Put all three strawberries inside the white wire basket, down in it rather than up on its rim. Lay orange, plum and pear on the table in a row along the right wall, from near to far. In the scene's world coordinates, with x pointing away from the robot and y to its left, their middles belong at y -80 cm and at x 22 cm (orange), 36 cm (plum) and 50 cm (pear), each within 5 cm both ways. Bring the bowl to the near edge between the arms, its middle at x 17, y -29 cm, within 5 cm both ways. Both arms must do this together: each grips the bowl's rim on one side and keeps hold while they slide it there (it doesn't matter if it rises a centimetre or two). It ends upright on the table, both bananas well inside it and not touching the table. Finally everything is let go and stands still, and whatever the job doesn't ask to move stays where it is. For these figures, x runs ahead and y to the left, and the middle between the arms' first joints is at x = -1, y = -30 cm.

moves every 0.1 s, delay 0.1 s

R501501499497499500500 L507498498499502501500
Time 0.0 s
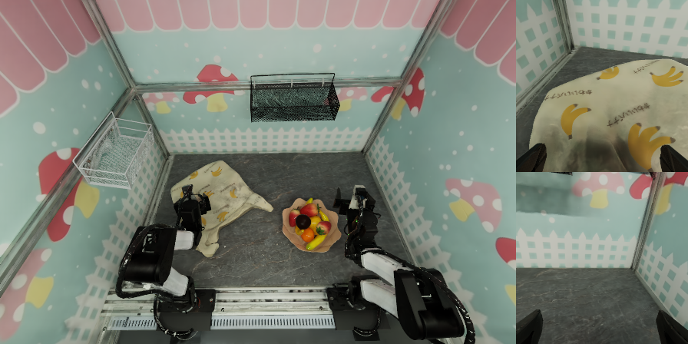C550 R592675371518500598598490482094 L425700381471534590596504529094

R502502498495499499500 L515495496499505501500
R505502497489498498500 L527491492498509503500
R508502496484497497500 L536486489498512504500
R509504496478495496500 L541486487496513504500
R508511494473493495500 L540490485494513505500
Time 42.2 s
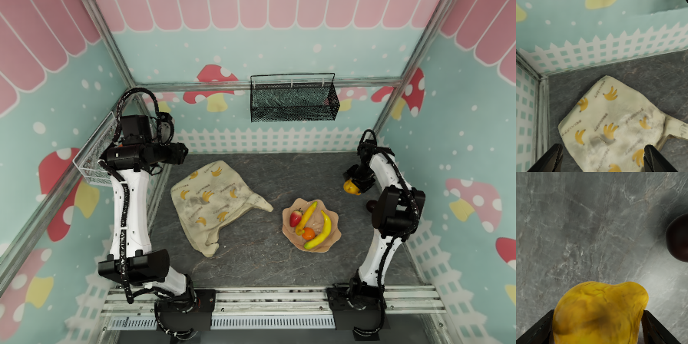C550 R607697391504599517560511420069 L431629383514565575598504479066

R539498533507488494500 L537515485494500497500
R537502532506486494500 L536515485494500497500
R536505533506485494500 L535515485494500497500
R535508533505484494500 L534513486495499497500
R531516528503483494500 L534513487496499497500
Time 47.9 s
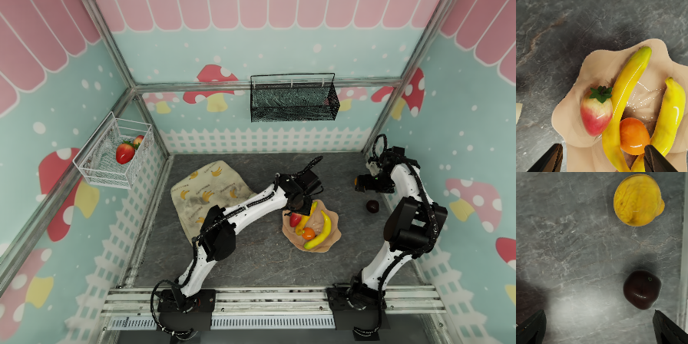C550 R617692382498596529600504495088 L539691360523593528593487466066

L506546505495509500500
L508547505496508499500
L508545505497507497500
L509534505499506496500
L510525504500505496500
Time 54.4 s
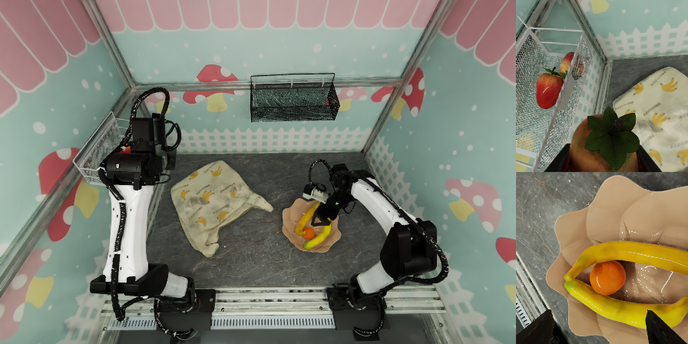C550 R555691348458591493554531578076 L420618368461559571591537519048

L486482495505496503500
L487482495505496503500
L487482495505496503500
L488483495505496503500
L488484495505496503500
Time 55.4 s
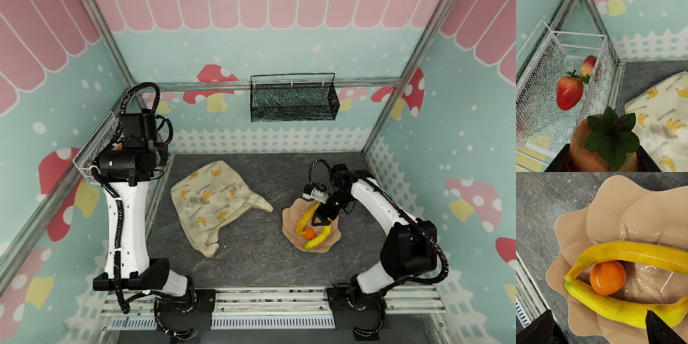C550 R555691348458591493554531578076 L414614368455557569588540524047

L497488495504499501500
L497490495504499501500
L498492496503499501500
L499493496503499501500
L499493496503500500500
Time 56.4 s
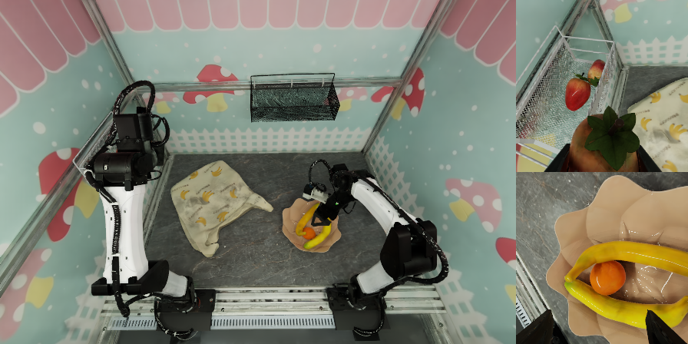C550 R555691348458591493554531578076 L412611366454553571587540527047

L501503502
L501503502
L501503502
L501503502
L500503502
L500503502
L500503502
L501503502
L501503501
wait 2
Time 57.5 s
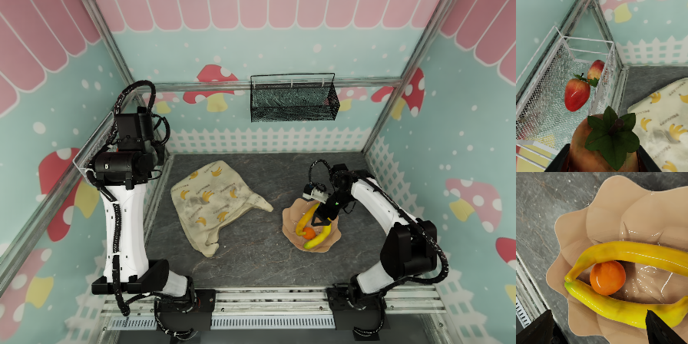C550 R555691348458591493554531578076 L412611367454553571587540527047

hold
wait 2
R499505499 L492500501
R498511498500499501500 L484499502500500501500
R496524497501499501500 L472499505500501502500
R494532497503499502500 L465498509500503503500
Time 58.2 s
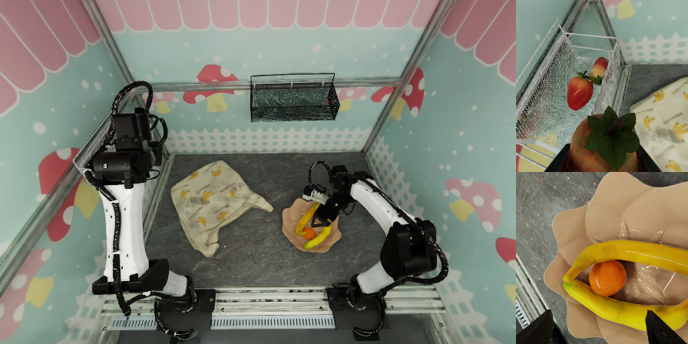C550 R556693347459591492554531578076 L409612367452554569587541528047

R491538498504499504500 L462498512500505504500
R489538501506499505500 L462497515500506504500
R487536505508500506500 L464498518500507504500
R486531506507500505500 L464500519500508504500
R485528507506500505500 L464497518501508503500
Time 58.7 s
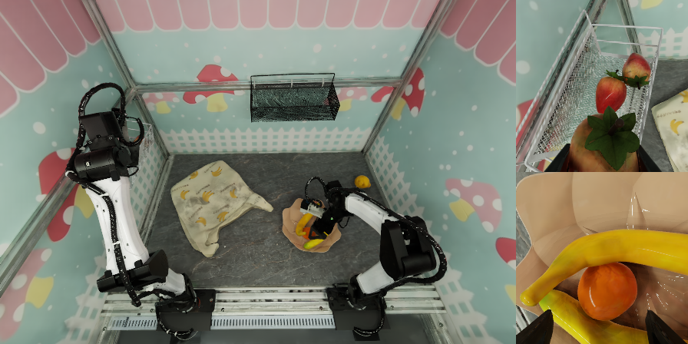C550 R555711342458590491552532579076 L390614369449555566585545528047

R485525508505501504500 L465494516502508504500
R489518507504501504500 L472503515498507500500
R492510505503501503500 L479516515493507497500
R495504504501502502500 L486524513490507494500
R495502502500502502495 L493534508486506491500
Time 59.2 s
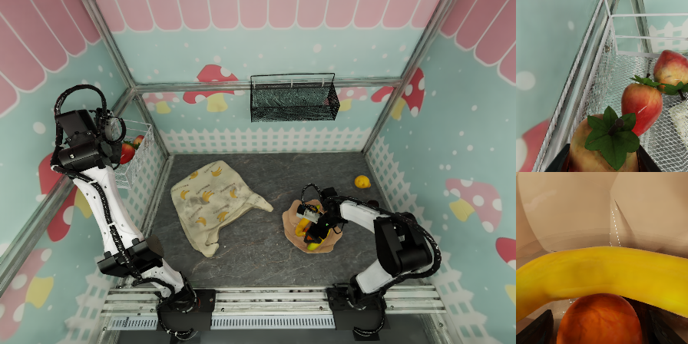C550 R552719343456590495551529581076 L375619374450559564585547523047

R496503501499501502495 L499538504485504489500
R496503499499501502493 L504534501486503489500
R497502498498501501493 L506531499487502490500
R497501498498501501493 L506520497492502492500
R497500497498501501493 L506511497495502495500
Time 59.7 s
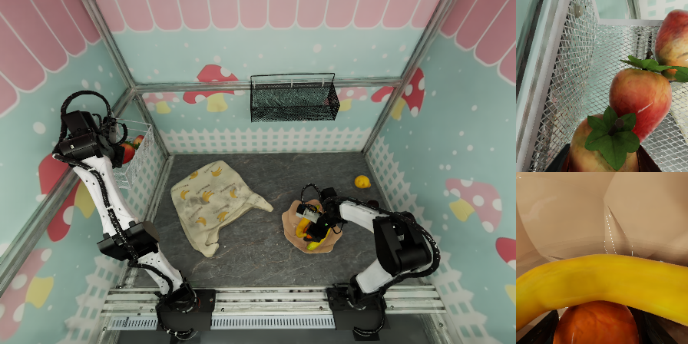C550 R551719344456590497551528581065 L373632377459574553590541513047

R497498498498501501493 L505503497498502497516
R498496498498501501493 L504500498499501498516
R501482501499500501493 L503499500500501498511
R504467503499500501493 L503499500
R506458506500499501493 L502500500
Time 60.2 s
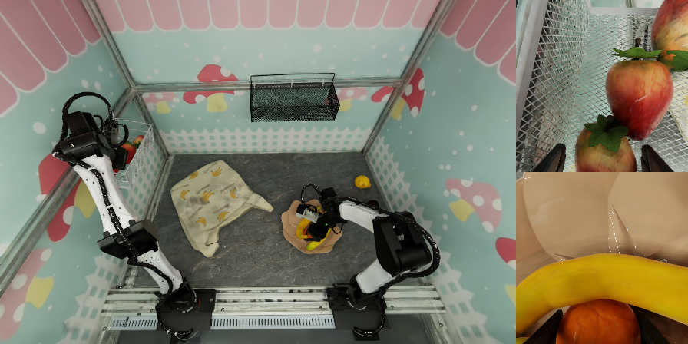C550 R551719343456590495551530580057 L374633376461576551591539511062

R510443509504496499495 L503484499506501503500
R514434507506494496506 L503467498513501507500
R528436503507494492500 L514451495519501508500
R542443498506495489500 L526435491525501509500
R553466491502499488500 L538443489523501503500
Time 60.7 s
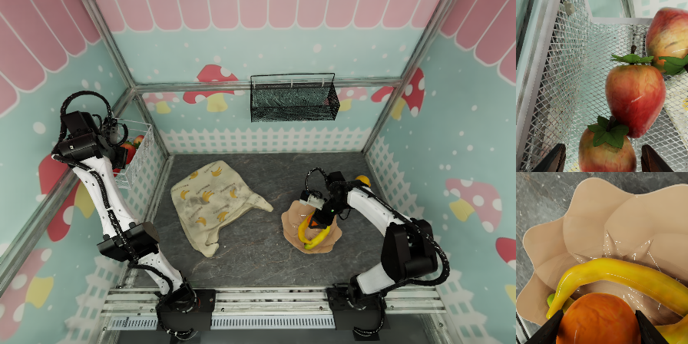C550 R555698349458591500550523584057 L375629375460572557591540512062

R554483488499501488500 L545461491519502497500
R551493487498502490500 L546480494513502491500
R549495489500502490500 L544496495508501487500
R549494491501503491500 L545500494506501486500
R548495492502503491500 L546502490505501485500
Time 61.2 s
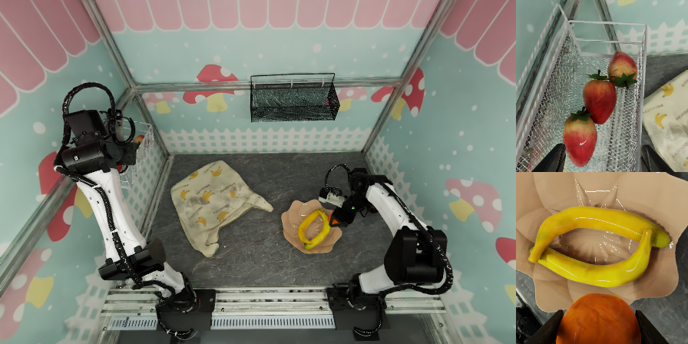C550 R575694347469595500558519580057 L392618372466563570593534515062

R548496492502503491500 L547503487504501485500
R548497492501503491500 L547504485504501485500
R548497491501503491500 L546508485503501485500
R548497491500503491500 L544512486501501485500
R548498492500503491500 L542514486500501485500
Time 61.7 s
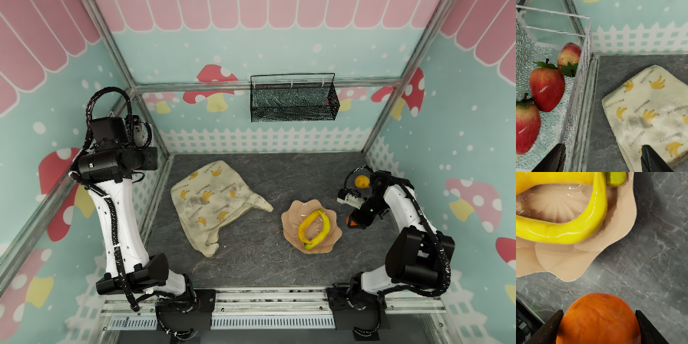C550 R593695346477597504567513574057 L410622368481567572598517510062

R547498493500502491500 L541515487500500486500
R548500495500502491500 L540518487499500486500
R549500497500502490500 L539518487499501486500
R550501499500502490500 L536517489500500486500
R549506499500501490500 L536516490500500486500
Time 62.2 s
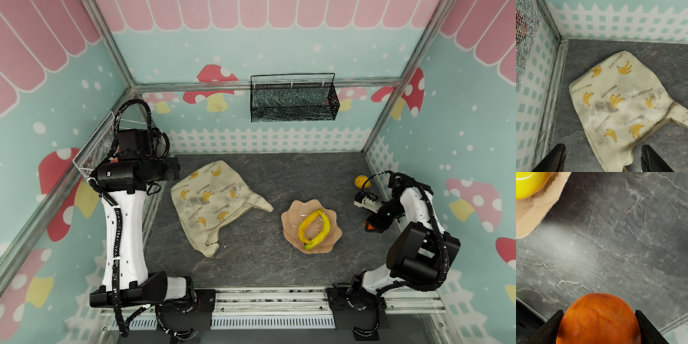C550 R611697342485599503573509568057 L427632364496574568600501505062

R548511499500500490500 L538516491500501486500
R547514499499499490500 L538515492501501487500
R540522500498495491500 L537516492500500487500
R533530500497492491500 L537516492500500487500
R528535500496490492500 L536516493500499487500
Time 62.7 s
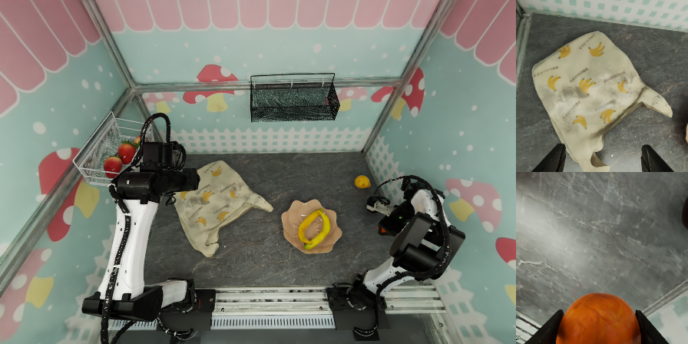C550 R626704342493600501575505566057 L442642359510578562599486501062

R522537498496491493500 L536517492499499487500
R520535499498493494500 L536518493499499487500
R517533499499494494500 L536517493499498487500
R514522501500496495500 L536518493498498488500
R512513502500497496500 L536517493498497488500
